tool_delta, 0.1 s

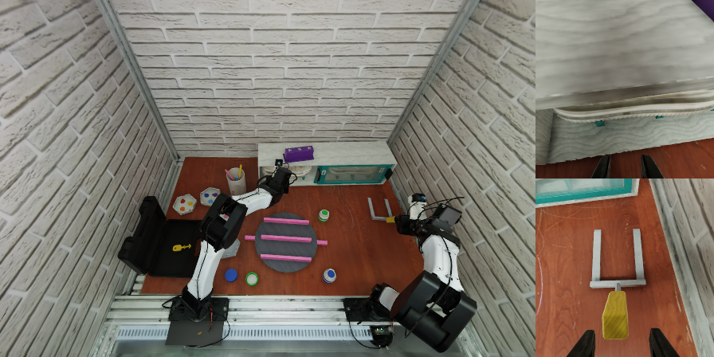R 518 742 394, 10 71 69, 99 -1 -13, 39. L 49 797 634, 9 56 82, 99 0 -11, 24. Camera 879, 0 78 63, 100 0 0

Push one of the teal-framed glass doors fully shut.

R533495512505503498499 L511457485509498493499
